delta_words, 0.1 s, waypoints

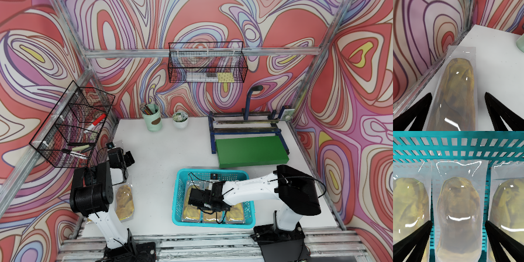R 65 841 310, 1 93 38, 100 1 -4, 91. L -422 831 532, -43 57 71, 86 0 51, 92. Camera 880, -1 75 66, 100 1 0

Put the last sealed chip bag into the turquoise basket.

R right 4 up 49 near 2 tipaway 0 open 1 L down 1 tipaway 0
